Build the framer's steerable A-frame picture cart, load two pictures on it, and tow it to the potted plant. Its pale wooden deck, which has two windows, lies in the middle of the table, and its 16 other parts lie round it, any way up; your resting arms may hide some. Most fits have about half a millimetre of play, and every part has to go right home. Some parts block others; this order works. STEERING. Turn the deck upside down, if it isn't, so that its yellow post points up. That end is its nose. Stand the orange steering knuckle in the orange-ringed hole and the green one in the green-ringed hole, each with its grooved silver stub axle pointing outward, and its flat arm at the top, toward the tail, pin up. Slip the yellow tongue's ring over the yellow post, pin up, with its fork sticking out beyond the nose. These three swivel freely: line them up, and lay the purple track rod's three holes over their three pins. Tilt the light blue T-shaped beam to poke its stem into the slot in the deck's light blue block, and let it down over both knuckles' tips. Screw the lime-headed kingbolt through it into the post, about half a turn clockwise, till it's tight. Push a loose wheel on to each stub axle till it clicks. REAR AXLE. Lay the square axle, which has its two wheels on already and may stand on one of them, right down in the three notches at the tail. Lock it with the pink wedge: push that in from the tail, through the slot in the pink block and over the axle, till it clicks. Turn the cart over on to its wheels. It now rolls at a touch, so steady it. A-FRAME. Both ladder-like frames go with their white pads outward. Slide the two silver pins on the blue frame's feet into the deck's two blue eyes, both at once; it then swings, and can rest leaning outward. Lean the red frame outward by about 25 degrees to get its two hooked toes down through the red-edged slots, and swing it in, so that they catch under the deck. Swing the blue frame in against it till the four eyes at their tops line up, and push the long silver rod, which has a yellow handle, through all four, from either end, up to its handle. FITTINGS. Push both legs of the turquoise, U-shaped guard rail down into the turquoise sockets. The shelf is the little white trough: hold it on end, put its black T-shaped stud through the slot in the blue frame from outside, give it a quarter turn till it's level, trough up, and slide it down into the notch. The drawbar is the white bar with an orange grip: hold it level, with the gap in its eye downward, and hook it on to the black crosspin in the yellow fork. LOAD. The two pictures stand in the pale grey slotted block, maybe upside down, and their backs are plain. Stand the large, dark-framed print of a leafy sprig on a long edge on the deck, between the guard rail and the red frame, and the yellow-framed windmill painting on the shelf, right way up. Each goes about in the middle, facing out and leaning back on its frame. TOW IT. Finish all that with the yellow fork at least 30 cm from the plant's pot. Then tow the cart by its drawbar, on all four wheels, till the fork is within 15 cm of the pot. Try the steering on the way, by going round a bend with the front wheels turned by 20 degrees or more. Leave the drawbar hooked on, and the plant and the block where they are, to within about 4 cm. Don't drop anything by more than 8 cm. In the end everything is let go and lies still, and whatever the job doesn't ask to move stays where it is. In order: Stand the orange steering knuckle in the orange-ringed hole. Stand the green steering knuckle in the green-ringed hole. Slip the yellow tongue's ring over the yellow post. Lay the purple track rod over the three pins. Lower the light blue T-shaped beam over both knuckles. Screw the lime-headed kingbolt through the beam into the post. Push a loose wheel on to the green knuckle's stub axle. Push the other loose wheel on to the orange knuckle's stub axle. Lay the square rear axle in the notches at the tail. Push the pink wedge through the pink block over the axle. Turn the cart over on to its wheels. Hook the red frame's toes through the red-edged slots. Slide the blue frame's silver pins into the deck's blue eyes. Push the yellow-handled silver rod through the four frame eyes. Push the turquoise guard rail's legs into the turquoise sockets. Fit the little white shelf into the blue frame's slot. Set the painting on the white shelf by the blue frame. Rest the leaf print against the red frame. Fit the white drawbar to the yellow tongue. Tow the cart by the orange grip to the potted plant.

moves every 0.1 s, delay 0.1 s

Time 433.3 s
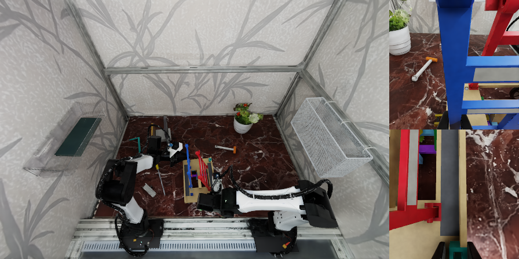C550 R520701313496588548600501507018 L488688359598521508508499400010

R500499500500500500490
R500499500500500500494
R500499500500500500494
R500499500500500500494
hold
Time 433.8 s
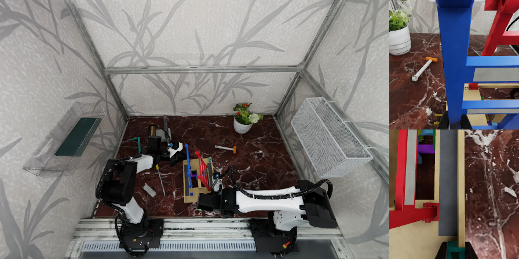C550 R520701313496588548600501507016 L488688359598521507508499400010

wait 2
L500500499
L500501497500501499491
L500501496
L501501495
L501500495
L501500494
L501500494
L501500494
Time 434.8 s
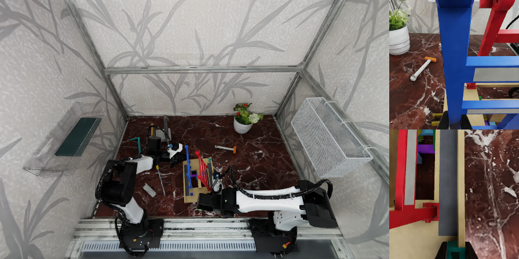C550 R520701313496588548600501507016 L488688358598520507508499400010

L501500495
L502500496
L502500497
L502500497
L502500496
